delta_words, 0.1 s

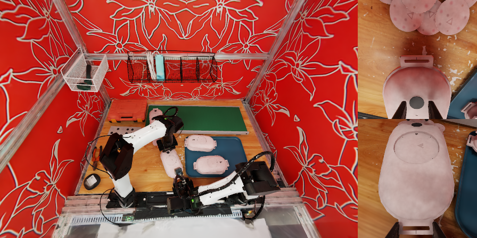R 14 800 235, -31 59 75, 92 -1 39, 37. L -47 759 383, 0 100 -1, 93 0 37, 27. Camera 856, 2 78 63, 100 -2 0

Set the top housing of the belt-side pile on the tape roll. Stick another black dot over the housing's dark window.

R tipaway 0 close 13 L right 0 open 3
